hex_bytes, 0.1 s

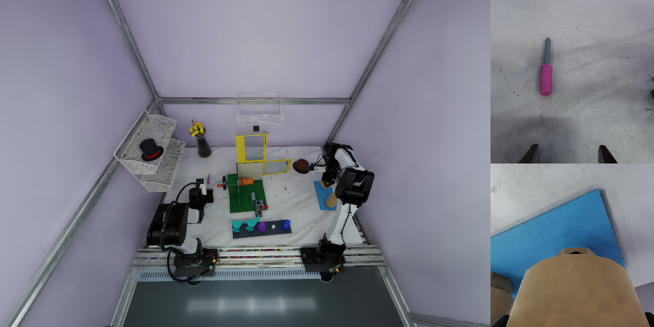R 505 803 519, 18 98 -11, 47 1 88, 82. L -215 848 468, 11 52 85, 98 -19 0, 40. Camera 892, 1 78 62, 100 -1 0

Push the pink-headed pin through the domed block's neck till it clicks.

7F97FB7EC8008008008F37F77E881A82183887A936
